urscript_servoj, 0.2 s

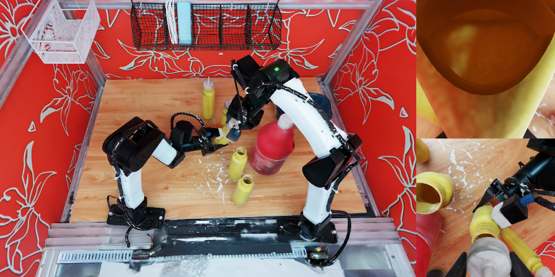R joints 41 111 125 -90 -12 -116, 270 -19 253, 3 31 -95, 35 88 30, 42. L joints -29 106 30 60 36 27, 304 11 94, 37 -90 -22, -91 -31 -28, 49. Camera -165 44 871, 51 3 -86, 8 -100 1
servoj([0.7209, 1.9353, 2.1859, -1.5712, -0.2100, -2.0300]) # right
rq_move(141) # right
servoj([-0.5127, 1.8575, 0.5276, 1.0390, 0.6355, 0.4638]) # left
rq_move(122) # left

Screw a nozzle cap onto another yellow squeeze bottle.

servoj([0.7208, 1.9621, 2.1587, -1.5483, -0.2011, -2.0399]) # right
rq_move(146) # right
rq_move(132) # left
